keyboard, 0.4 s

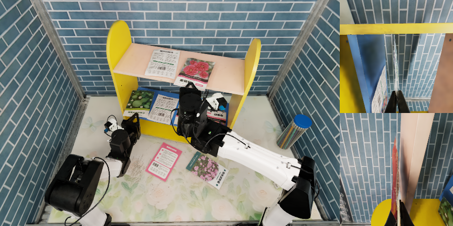R 76 462 507, 11 1 99, 3 100 -1, 5. L -145 685 552, 16 -1 99, 0 -100 -1, 4. Camera 882, 1 77 64, 100 -1 0

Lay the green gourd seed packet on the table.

R> a3 r20 s8 i1 j1 x5 L> x4
